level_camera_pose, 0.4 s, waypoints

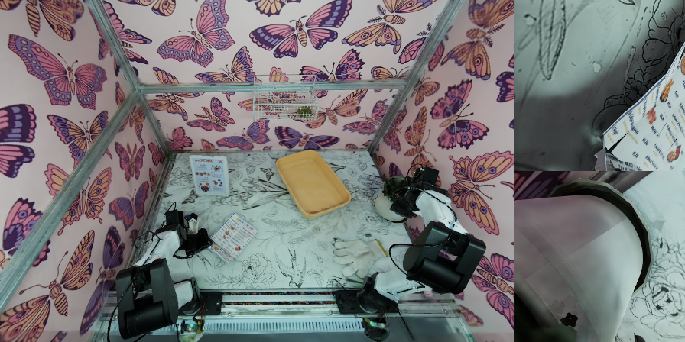R 557 751 432, 25 90 35, -52 43 -74, 40. L -200 845 322, 48 84 27, 81 -54 22, 8. Camera 880, -1 77 64, 100 1 0
R639688358525590535448543426040 L450711331548584527581446522008

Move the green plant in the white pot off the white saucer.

R639688358525590535448543426000 L449712329554580527579441516000
